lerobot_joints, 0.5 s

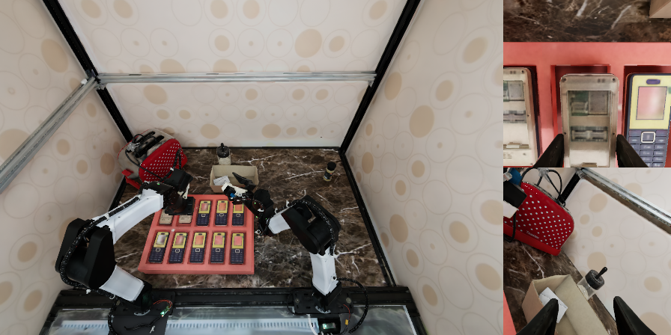R joints 38 113 46 71 -3 -41, 400 18 173, 75 65 6, 47 -60 65, 56. L joints -20 90 62 -45 -5 -19, 316 203 88, 30 -2 -95, -1 -100 2, 47. Camera -129 -55 885, 64 -1 -77, -1 -100 0
{"right_j1.pos": 38.2, "right_j2.pos": 113.4, "right_j3.pos": 45.8, "right_j4.pos": 71.4, "right_j5.pos": -3.4, "right_j6.pos": -40.7, "right_grip.pos": 59, "left_j1.pos": -19.8, "left_j2.pos": 90.0, "left_j3.pos": 61.6, "left_j4.pos": -45.2, "left_j5.pos": -4.7, "left_j6.pos": -19.2, "left_grip.pos": 50}

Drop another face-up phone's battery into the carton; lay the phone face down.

{"right_j1.pos": 36.3, "right_j2.pos": 118.5, "right_j3.pos": 48.8, "right_j4.pos": 70.0, "right_j5.pos": -4.4, "right_j6.pos": -31.1, "right_grip.pos": 60, "left_j1.pos": -18.9, "left_j2.pos": 90.3, "left_j3.pos": 60.7, "left_j4.pos": -42.8, "left_j5.pos": -5.4, "left_j6.pos": -18.1, "left_grip.pos": 38}
